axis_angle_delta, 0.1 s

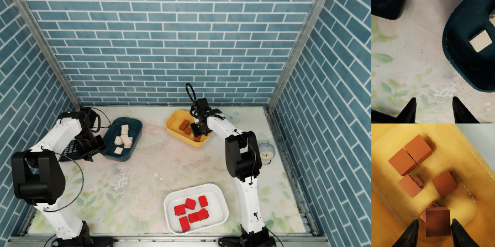R 513 -133 63, 40 15 -91, 36 -93 1, 43. L 331 316 118, -1 -1 -100, 57 -82 0, 48. Camera -133 -62 901, 64 -1 -77, 0 -100 1

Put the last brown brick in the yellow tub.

right position: -2.2 -0.6 3.1; rotation: 0.21 0.94 -0.28 2.1; gripper: 4.5
left position: 0.0 0.0 0.0; gripper: 5.1
